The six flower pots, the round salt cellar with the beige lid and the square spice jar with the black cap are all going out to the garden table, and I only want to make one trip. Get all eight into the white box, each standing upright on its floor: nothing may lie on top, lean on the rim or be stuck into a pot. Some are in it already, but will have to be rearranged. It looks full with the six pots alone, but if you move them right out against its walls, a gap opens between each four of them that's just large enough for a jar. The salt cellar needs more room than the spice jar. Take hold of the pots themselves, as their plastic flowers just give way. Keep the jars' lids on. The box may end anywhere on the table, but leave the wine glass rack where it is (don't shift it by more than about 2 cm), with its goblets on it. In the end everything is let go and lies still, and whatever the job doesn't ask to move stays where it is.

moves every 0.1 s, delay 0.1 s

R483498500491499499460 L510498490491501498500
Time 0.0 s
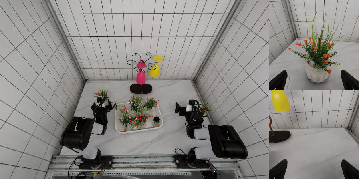C549 R592686375495516599600505504094 L436686382474516595597503526093

R466495501481498498460 L519495479482501496500
R446492502470497496460 L529492466471502493500
R441499502461499494460 L534497459463501492500
R443523496450502492460 L533518451452500493500
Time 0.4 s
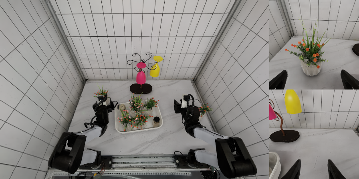C549 R574674379486527595599505513027 L446676377482528594598499519093

R448541488443504489474 L532537441442499495500
R451547483442505487491 L532541432439499495500
R451542480445504487500 L532534427441499495500
R451537477447503487500 L532535425442499494500
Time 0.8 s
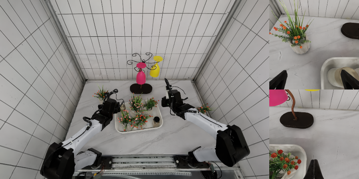C549 R553679382486565574599505515000 L458679368488562577599500515093

R451533476449502487500 L529537423443499495500
R457530474454501489500 L521535430449498496500
R464528471458501490500 L519526438457498496500
R485521469469501492500 L510514456471497497500
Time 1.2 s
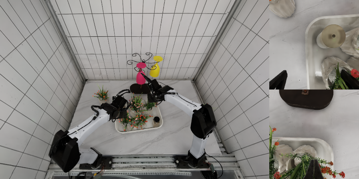C549 R531688383492593536599503515000 L470689350495594533599502511093

R499512472479501494500 L504505471483497498500
R509506474486501495500 L499500483491497499500
R506501483491501496500 L499498490495498500500
R503499490495501498500 L499497493496498500500
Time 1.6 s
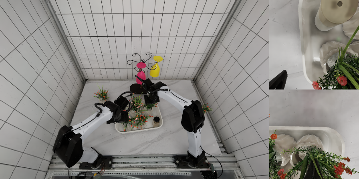C549 R530691378496597522599501514000 L471691344496598521599501512093

R501499493497501499500 L499497495497499501500
R501502494497500499500 L499497497
R500502496 L499500497
R499501498 L499501498
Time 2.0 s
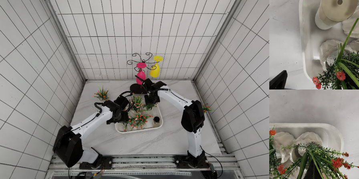C549 R531690377497598520599501513000 L471690343496598520599501513093

hold
hold
hold
hold
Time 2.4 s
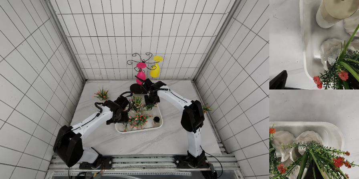C549 R530690376497598519599500513000 L471690343496598518599502513093

hold
R500512501 L501512501
R500524501 L501525501
R502536500 L498536498
R503540501 L496542495
R507529508 L491529493
R511518515 L488516492503499498500
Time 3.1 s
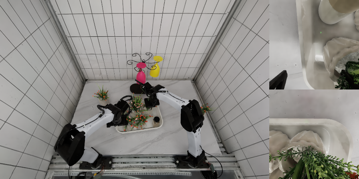C549 R531700375498599517599499513000 L470700341494599516599504513093

R516508519 L484506490503500498500
R522505520 L479502485
R521505517 L479503483
R518505514 L482504483
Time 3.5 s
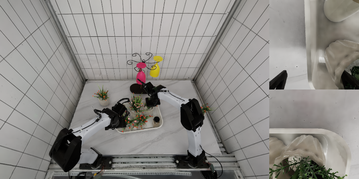C549 R535702380496598518599501512000 L466702338497598520599500515093

R514503513 L484505483
R513501513 L485505483498502502500
R511500512 L487506485497501502500
R510500509 L489506487497501503500
